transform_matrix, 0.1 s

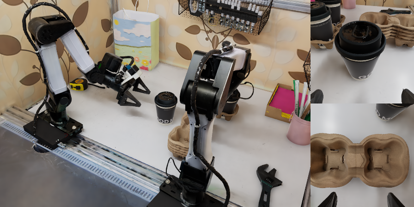R 234 -202 158, -4 42 -91, 99 13 2, 59. L 247 84 96, 26 -90 -35, -96 -28 1, 92. Camera -533 -560 763, 66 49 -57, 60 -80 0
right matrix: -0.131 0.991 -0.036 0.234 0.900 0.134 0.415 -0.202 0.416 0.022 -0.909 0.158; gripper: 0.059
left matrix: 0.109 -0.960 0.259 0.247 -0.334 -0.281 -0.900 0.084 0.936 0.011 -0.351 0.096; gripper: 0.092

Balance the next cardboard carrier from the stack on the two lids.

right matrix: -0.116 0.993 -0.010 0.239 0.899 0.109 0.425 -0.186 0.423 0.040 -0.905 0.130; gripper: 0.058
left matrix: 0.108 -0.960 0.260 0.247 -0.335 -0.281 -0.899 0.084 0.936 0.010 -0.351 0.096
